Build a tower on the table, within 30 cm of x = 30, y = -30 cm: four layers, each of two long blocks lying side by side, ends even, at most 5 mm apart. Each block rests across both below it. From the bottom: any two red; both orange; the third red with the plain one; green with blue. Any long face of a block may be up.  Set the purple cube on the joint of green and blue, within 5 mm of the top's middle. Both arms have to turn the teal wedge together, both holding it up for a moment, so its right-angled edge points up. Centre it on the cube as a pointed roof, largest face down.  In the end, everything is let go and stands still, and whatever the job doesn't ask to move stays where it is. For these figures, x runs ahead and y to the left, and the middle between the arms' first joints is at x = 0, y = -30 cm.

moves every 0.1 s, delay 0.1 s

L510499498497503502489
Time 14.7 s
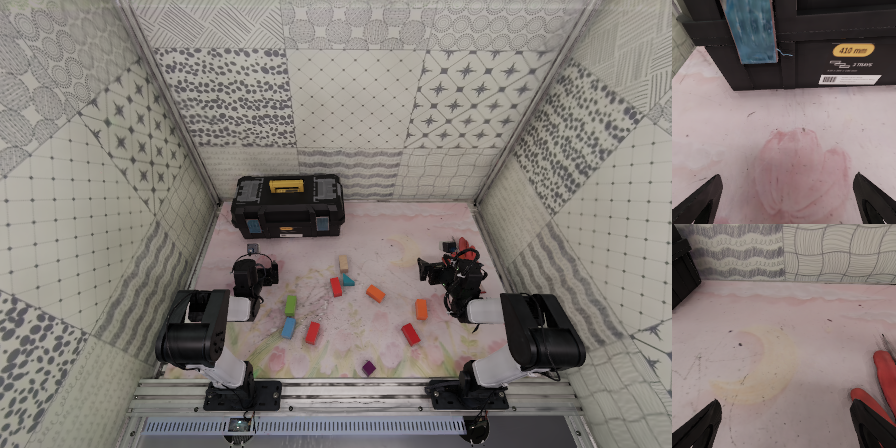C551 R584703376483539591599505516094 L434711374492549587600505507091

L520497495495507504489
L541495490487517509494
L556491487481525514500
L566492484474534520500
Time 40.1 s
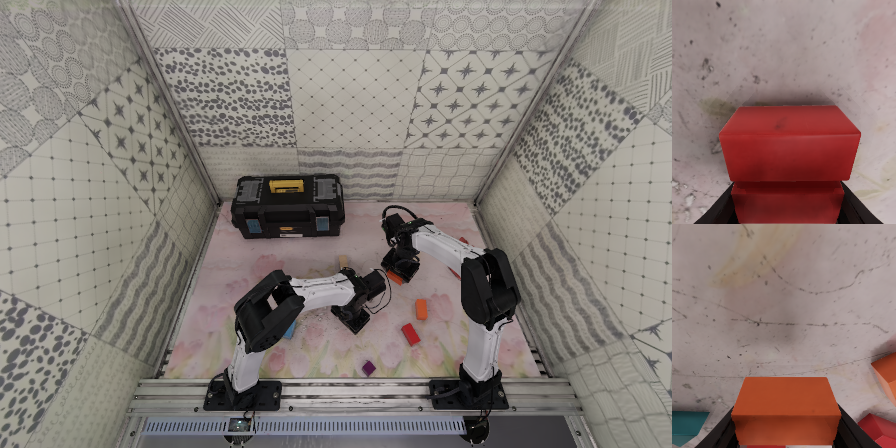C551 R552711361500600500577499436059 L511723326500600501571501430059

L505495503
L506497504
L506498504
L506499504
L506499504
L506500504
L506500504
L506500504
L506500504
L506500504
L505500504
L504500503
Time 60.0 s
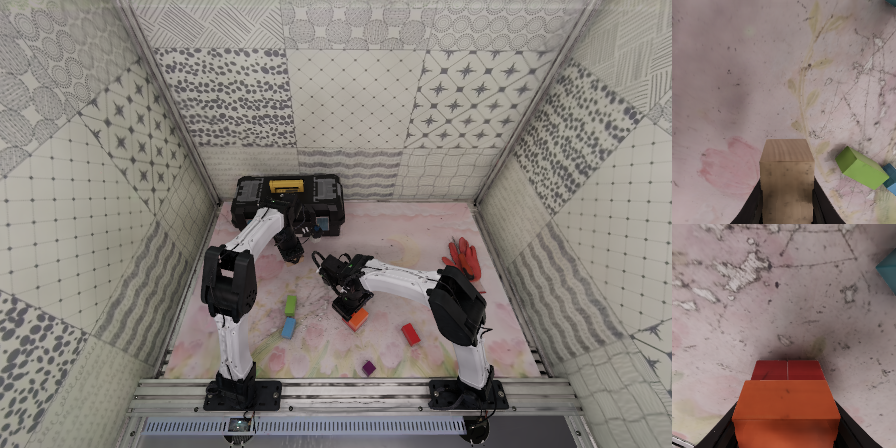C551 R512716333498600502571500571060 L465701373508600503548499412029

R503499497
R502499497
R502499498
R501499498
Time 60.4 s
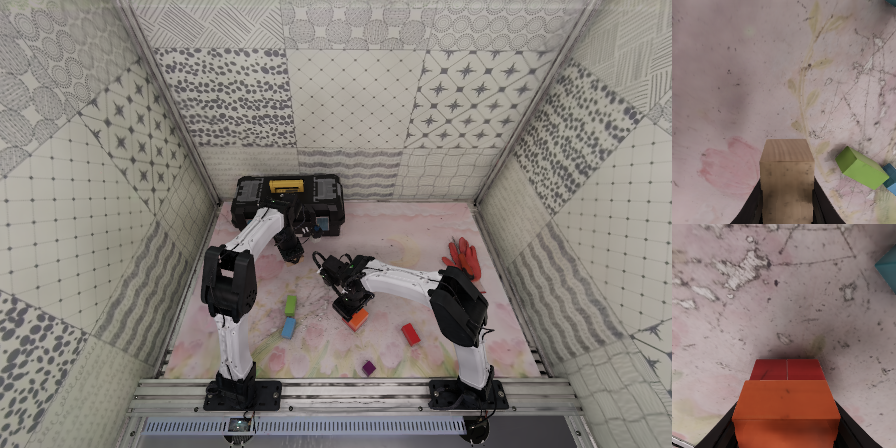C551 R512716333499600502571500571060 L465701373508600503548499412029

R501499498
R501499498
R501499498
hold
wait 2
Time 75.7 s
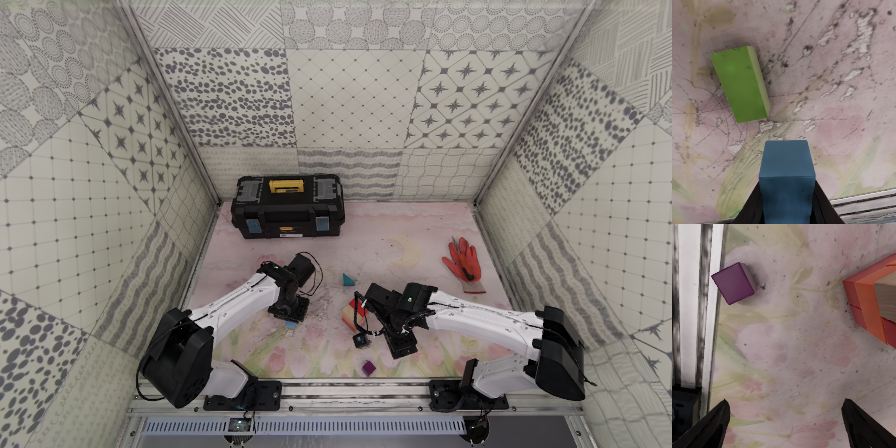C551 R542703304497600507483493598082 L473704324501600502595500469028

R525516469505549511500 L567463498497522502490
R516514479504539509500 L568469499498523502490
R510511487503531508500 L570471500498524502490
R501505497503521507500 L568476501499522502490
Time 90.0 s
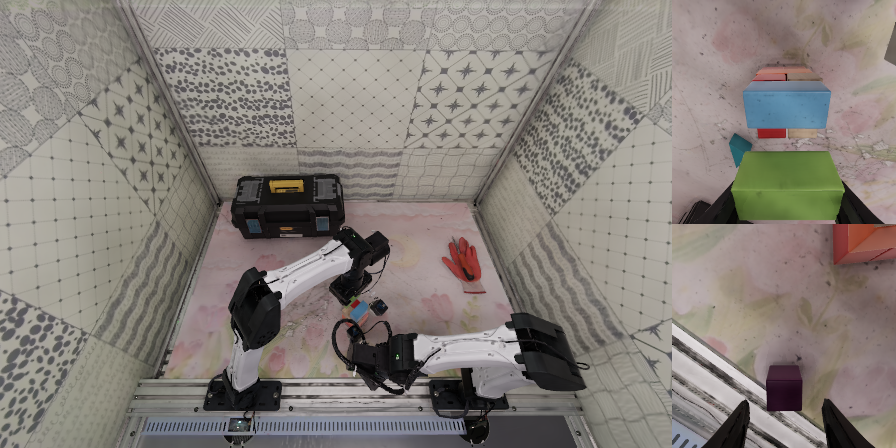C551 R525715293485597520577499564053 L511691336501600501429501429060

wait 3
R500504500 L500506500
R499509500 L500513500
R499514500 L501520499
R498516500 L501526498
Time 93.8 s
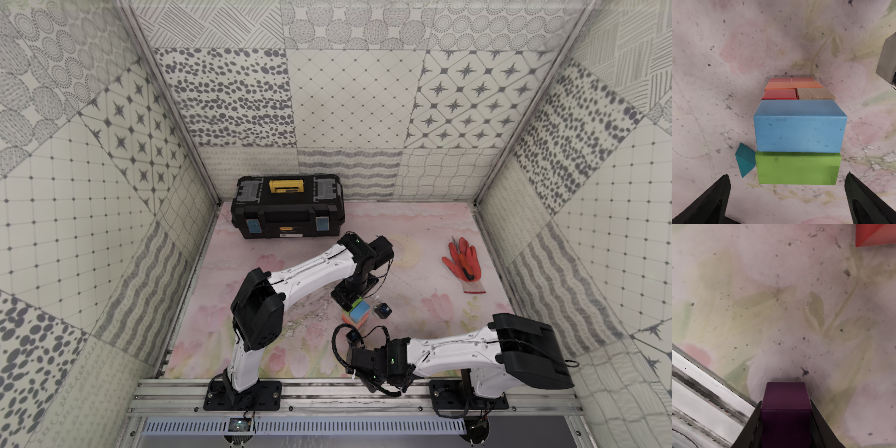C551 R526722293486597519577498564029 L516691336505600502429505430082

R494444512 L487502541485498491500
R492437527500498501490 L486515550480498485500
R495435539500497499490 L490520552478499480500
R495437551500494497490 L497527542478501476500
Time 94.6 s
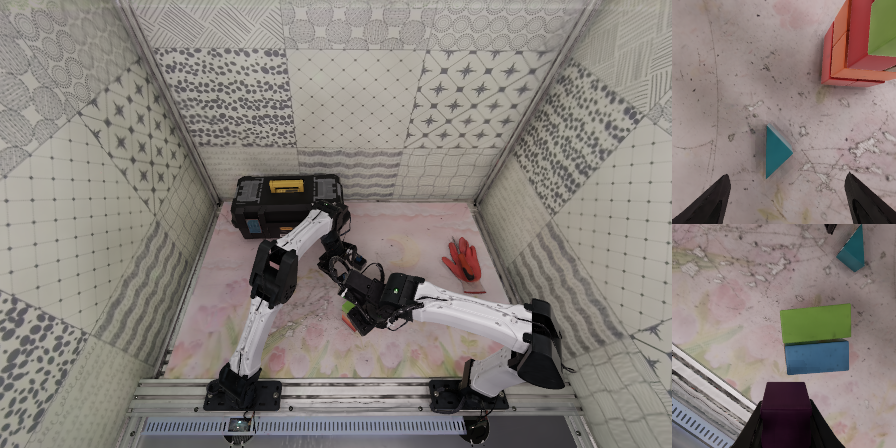C551 R516685323481596521577501564029 L508710363534588468435497424082

R498494526498491496490 L507509501495501488500
R501505507498493497490 L504505501497501492500
R499505500498495498490 L501505500498500495500
R497500499499497500490 L499503500498499497500
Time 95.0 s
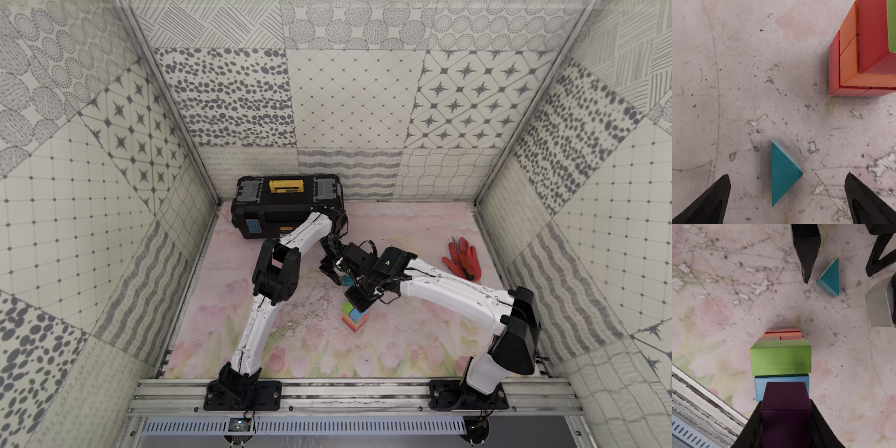C551 R516686330484597519573498568029 L511713363541584465433501426082

R498499500 L498502500498499498500
R498499500 L497500501
R498498500 L497500501
R498498500 L497500501
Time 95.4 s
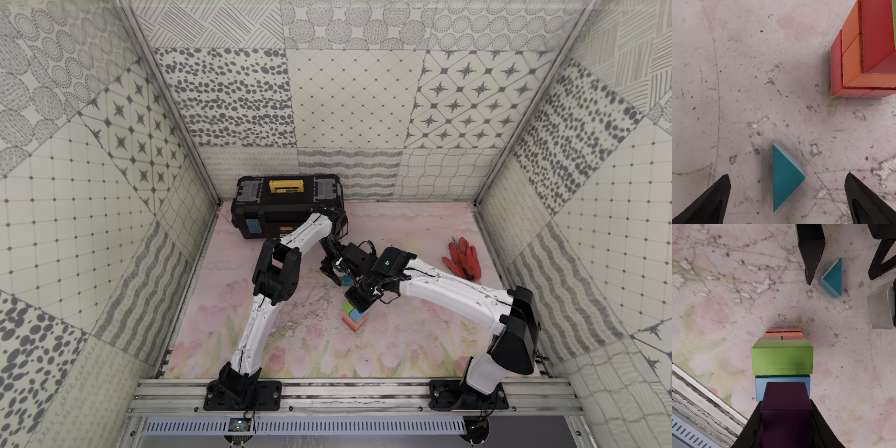C551 R516686330484597519572498569029 L512713363541584465433502426082

R498499500 L497500500
R498498500 L498501499
R498497501 L499501498
R498497501 L500501498
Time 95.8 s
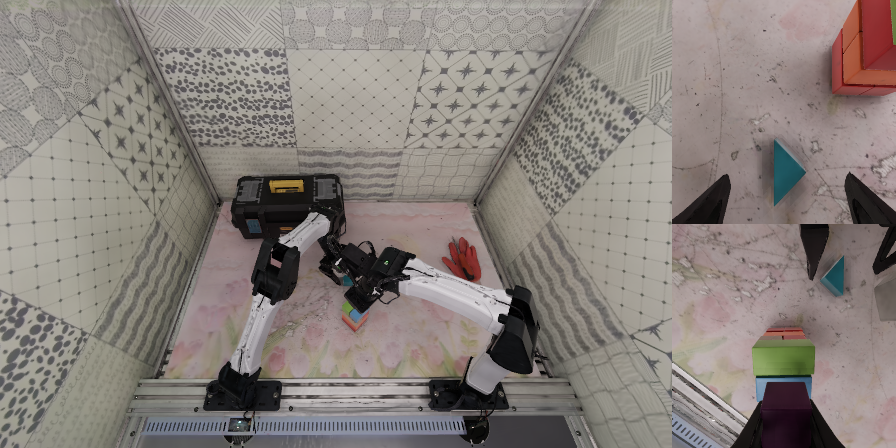C551 R516686330484597518572499569029 L511713364543583465434502425082

R499497501 L500501498
L499501498
hold
hold
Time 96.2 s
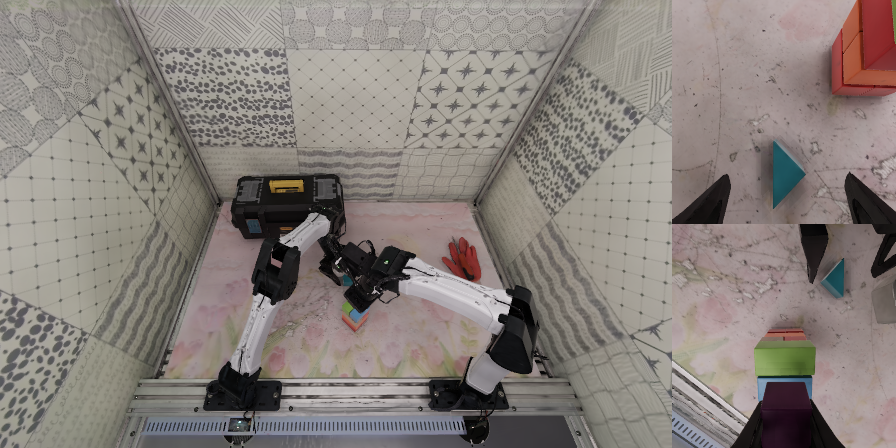C551 R515685330484597518572499569029 L511714363543583464434501425082

hold
hold
R500504500 L501504499500500500469
R499508499501499501490 L502510499500500500469
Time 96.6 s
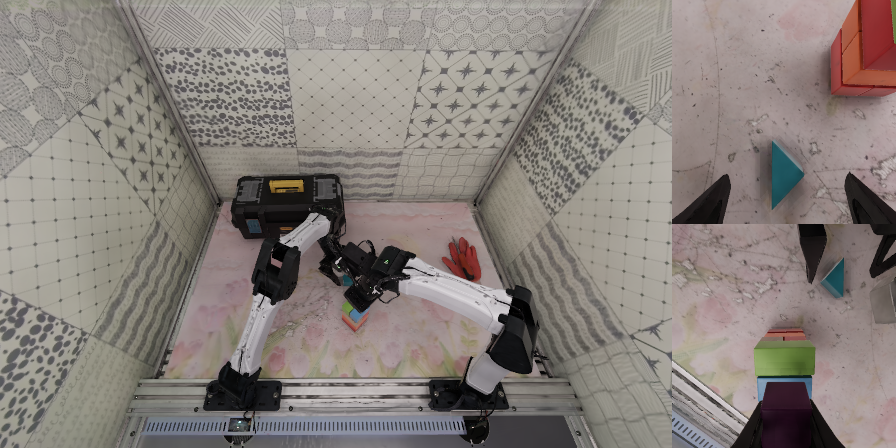C551 R515685330484597518572499569029 L511714363543583464434501425067

R499514499 L502517499500500500485
R500519499 L503521502
R500518499 L503522505
R498515500 L504521506
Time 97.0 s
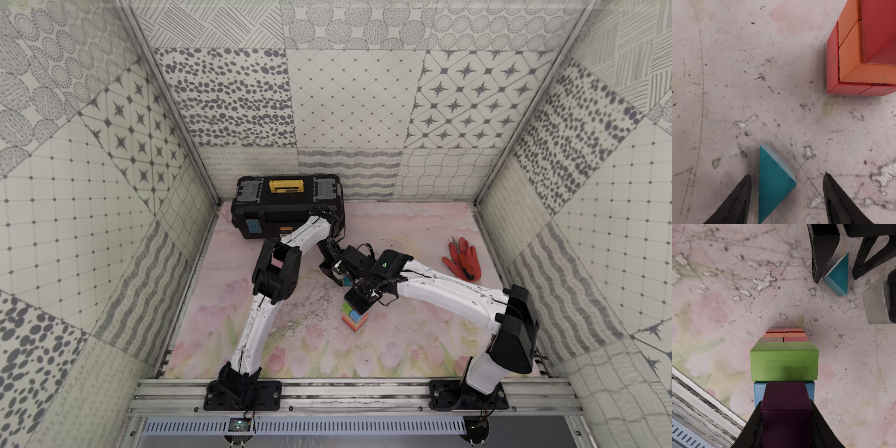C551 R516690330485597518572499570029 L510719361541582461434498425051

R497510501 L505515506503500499500
R498507500 L505510506503500499500
R499505500 L504506506503500499500
R500504499 L503504505
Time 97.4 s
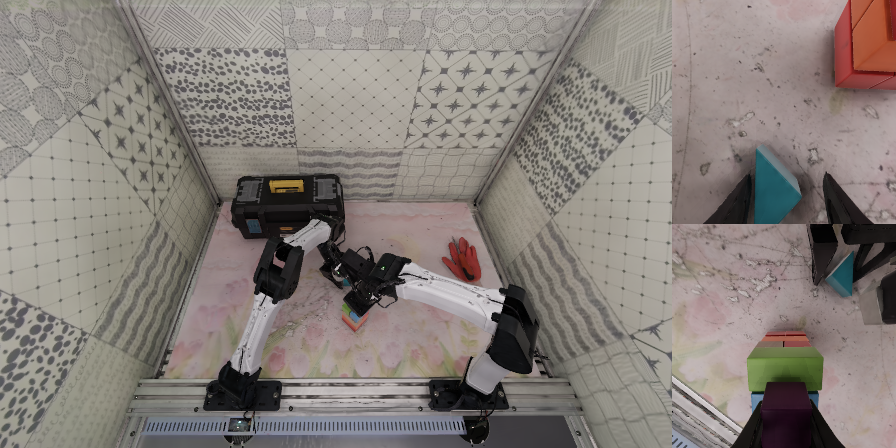C551 R515692330484597518572499570029 L510723362542583462434499425051

R500503499 L502503504
R500502499 L502503504
R501502499 L502502504
R501501499 L502502504
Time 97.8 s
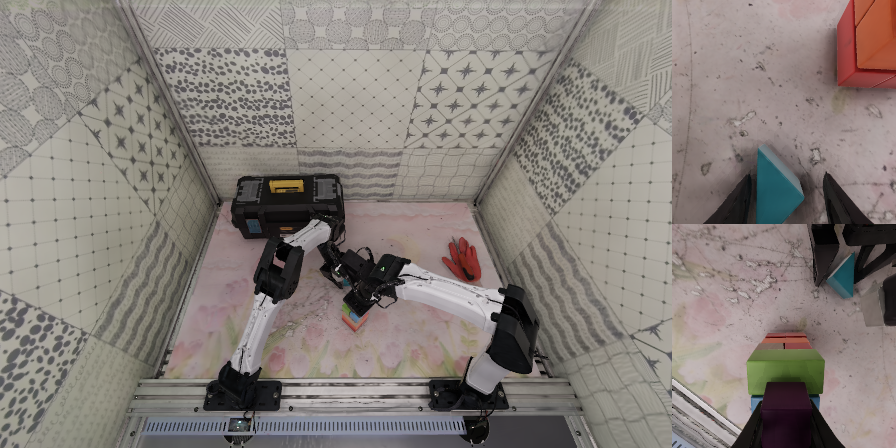C551 R515693330484597518572499570029 L510723362542583462434499425051

L502502503
L501502503
L501501502
hold
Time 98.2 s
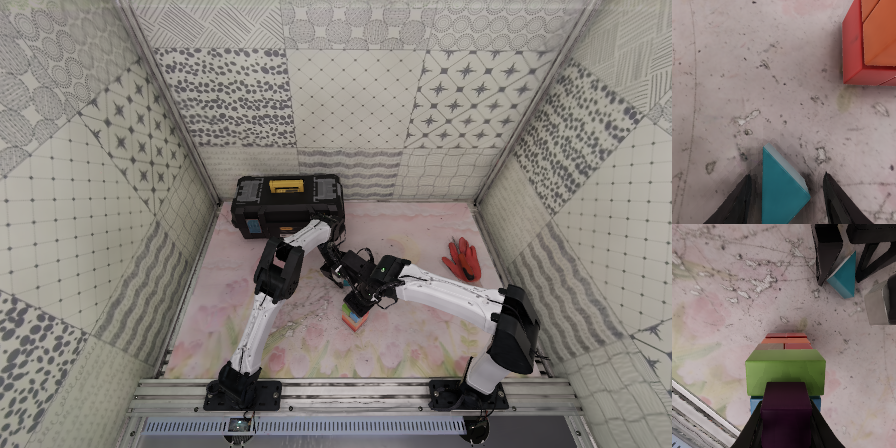C551 R515693330483597519571499570029 L511723363542583463434501425051

hold
hold
hold
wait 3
R500500499500500500537 L500499501500500500470
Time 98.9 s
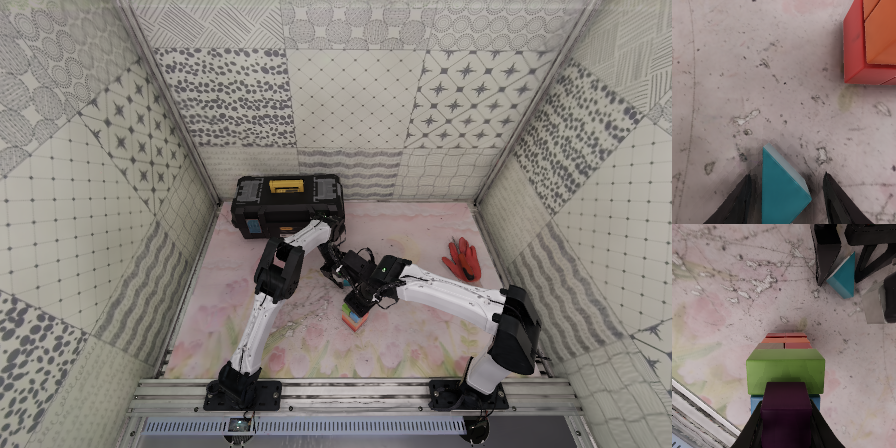C551 R515693330483597519571499570029 L511724363542583463434500425051

R500500499500500500537 L500499501501500500470
R500500499500500500524 L500499501500500500484
L500499500500500500494
L500499501500500500494
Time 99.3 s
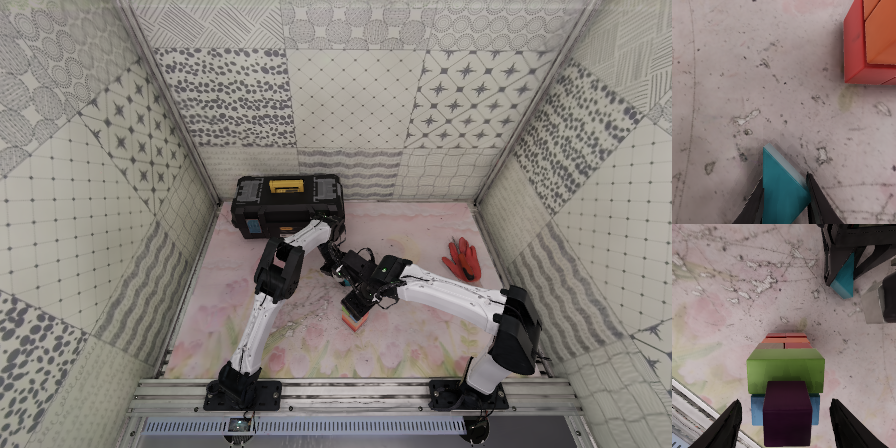C551 R515693330483597519571499570065 L511723363543583464434501425027

L500500500500500500495
L500500500500500500505
hold
R500487500 L499486499
R500473500 L499472499
R500461500506492502500 L498460495498497499500
R500456499512483505500 L497453489497493498500
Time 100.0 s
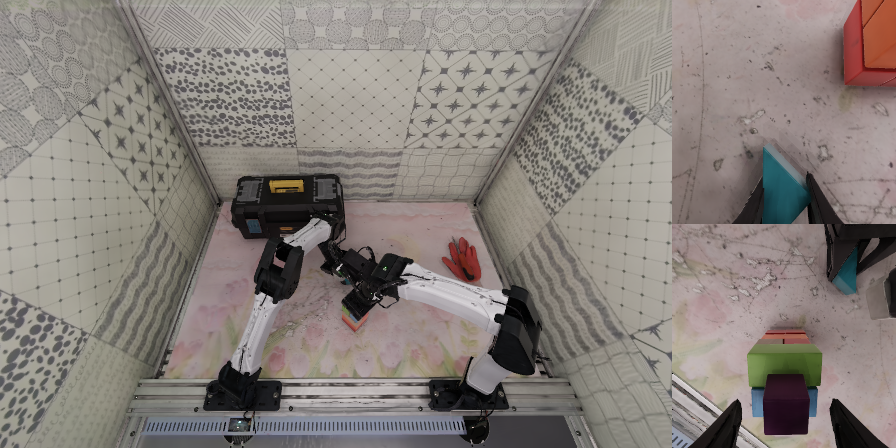C551 R515688330482596520571499571065 L511720364543583464434501425027

R504459493521468507500 L494443475492484496500
R505460490529456509500 L494432465490477493500
R504465489536447510500 L494427457487467490500
R498465492540442512500 L496428457486461488500
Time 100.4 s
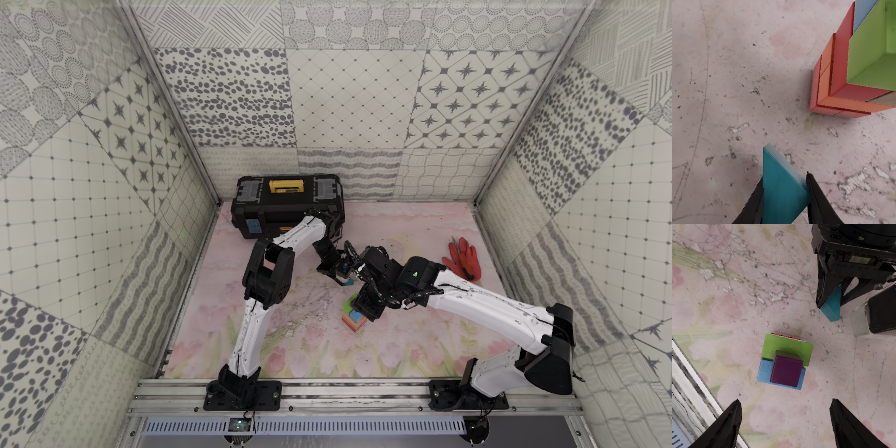C551 R520676326464588530543487589065 L508705353549579464448493415027

R493465491542439514500 L497435456484457486500
R490464490543437515500 L499441459484456485500
R489464486544436516500 L500448461484457485500
R487462480545434517500 L501451464484459485500
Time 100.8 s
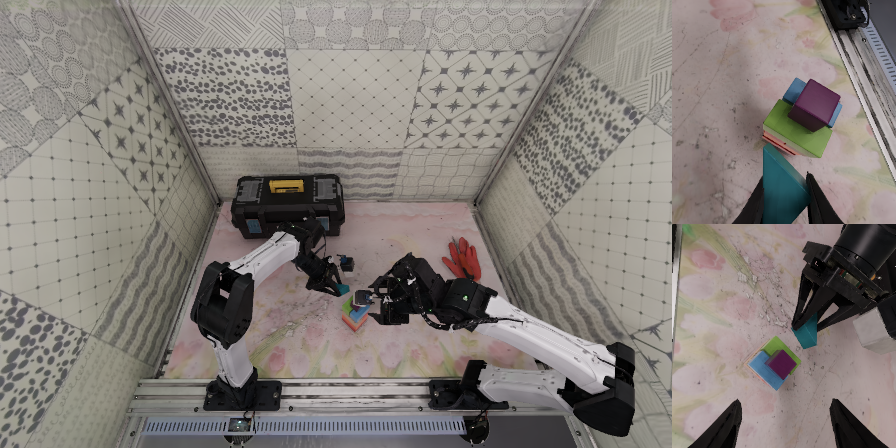C551 R522668321435570531493455589065 L503689335567570477486481403027

R473473477545432517500 L501454464485461486500
R462483475544431517500 L500457463486463486500
R459494479536443515500 L500461462487468487500
R464497485528457513500 L498465465488471489500
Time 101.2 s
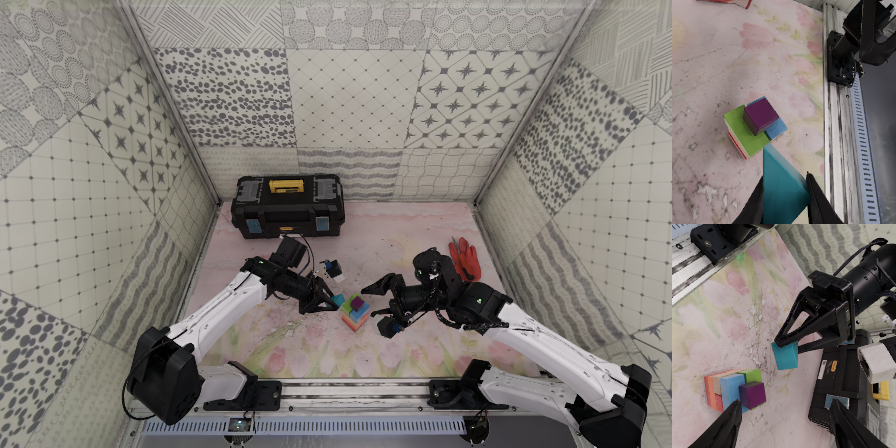C551 R516663315415553506457424549065 L500677319579561494518467407027

R475497491518472511500 L498474477491477492500
R482492494513482509500 L498482486494481495500
R488494496507489507500 L500491498496487497500
R491496497503493504500 L501496504499491498500
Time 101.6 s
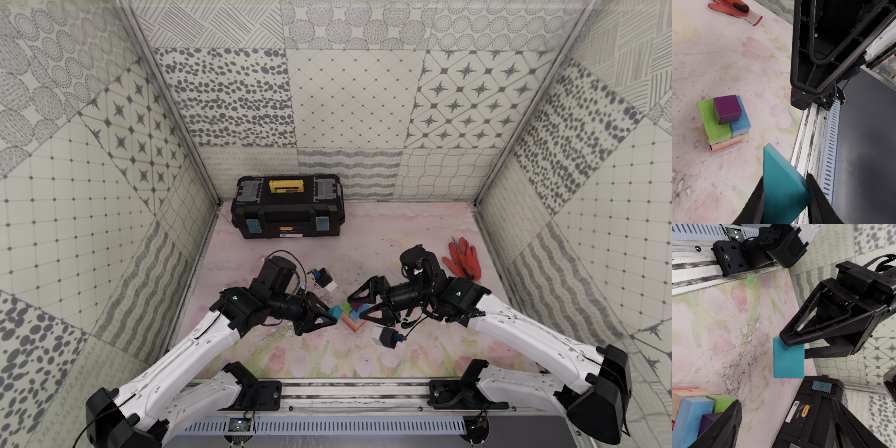C551 R511663314411546496454415528065 L499670310582557503532458415027

R494498498501495503500 L502498507502494498500
R495500499500496502500 L502497507504496497500
R495500499499497502500 L503496506505498497500
R495500499 L503495505505499497500
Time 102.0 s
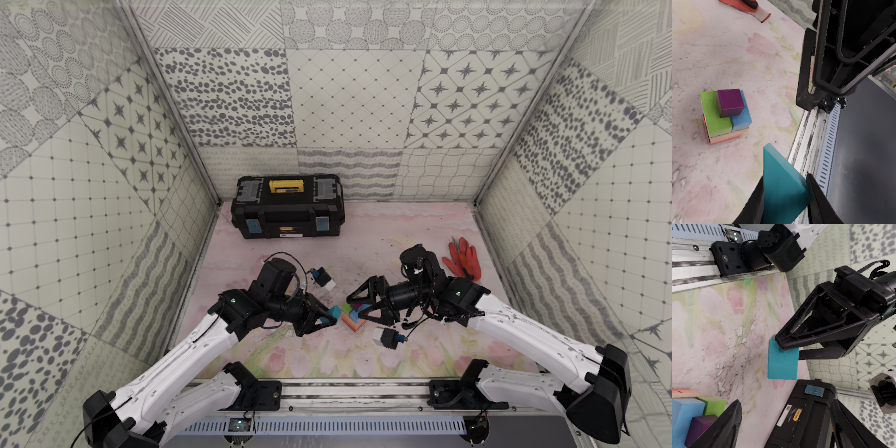C551 R510663313411545494455414525065 L499671311581558504536455418027

R496501499 L503494505505499497500
R497500500 L502494503505499497500
L501496502503500498500
L501498501
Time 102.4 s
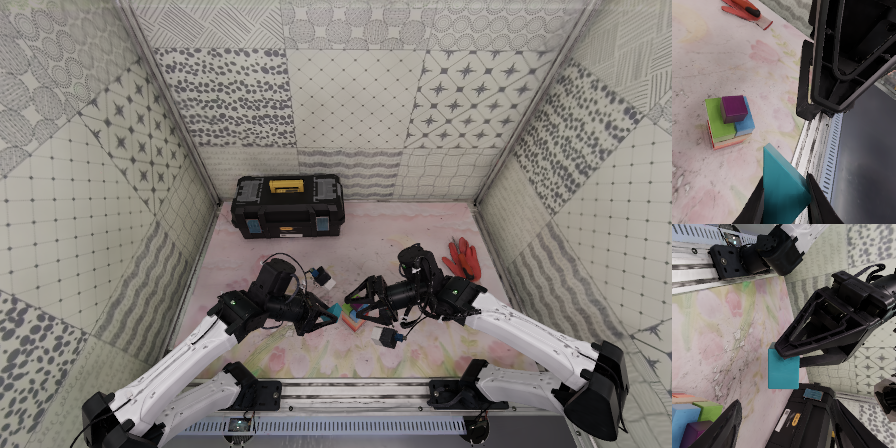C551 R509663313410544492456414525065 L499670312583556508536458417027

hold
hold
hold
hold
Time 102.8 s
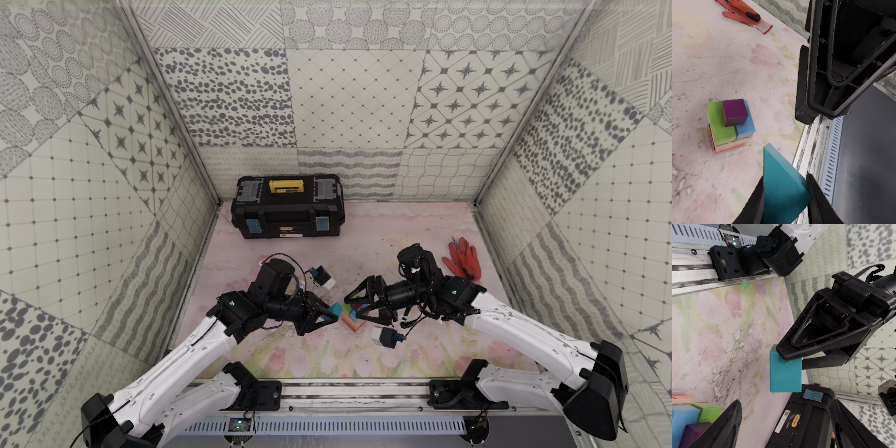C551 R509663313410544492456414525065 L499670312583556508536458417027

hold
hold
hold
R494503500
R488505500499499499500
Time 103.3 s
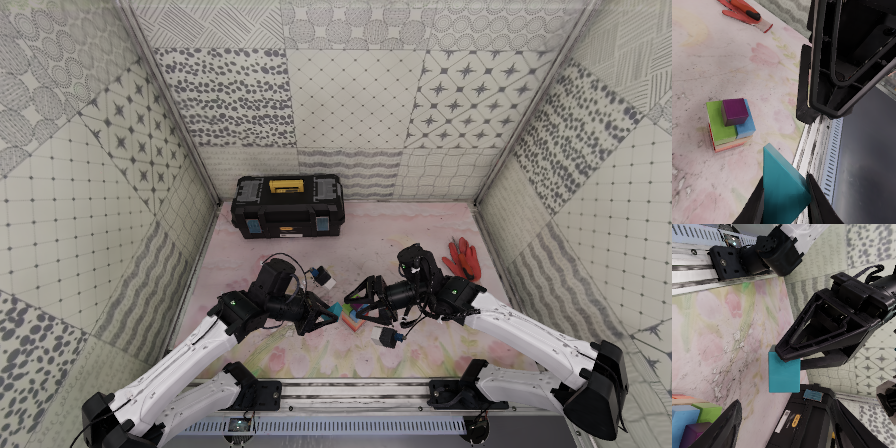C551 R509663313410544492456414525065 L499670312583556508536458417027

R482509499
R478510500
R479506502
R480505504502503501500
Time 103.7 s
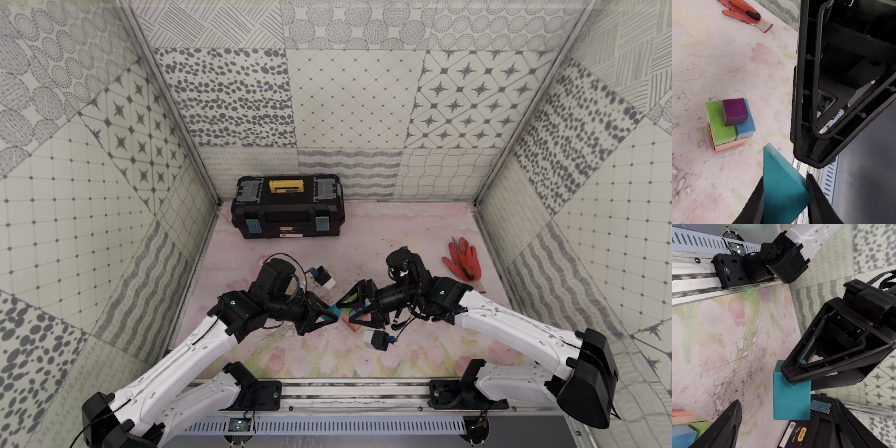C551 R503667311411545487454415526065 L499670312583556508536458417027

R486503506502503501500
R490503506502503501500
R494501506503503501500
R497500504502503500500
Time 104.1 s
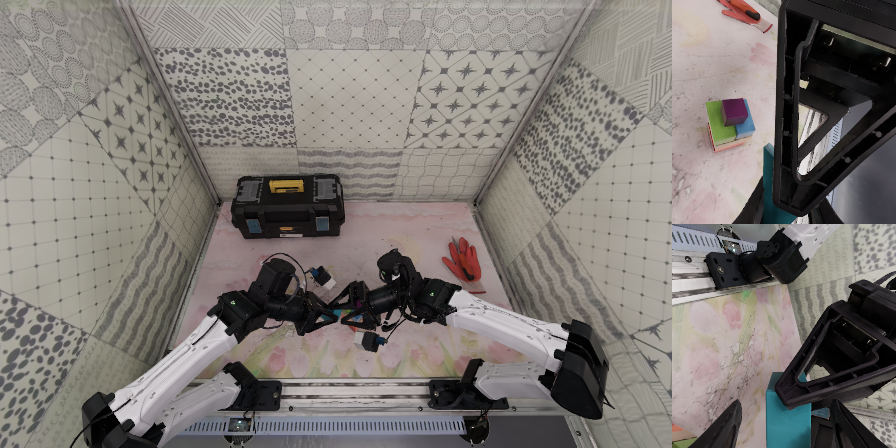C551 R499668312411544488455415526065 L499670312583556507536458417027

R498501503502502500500
R499502503
R499502503
R500503503
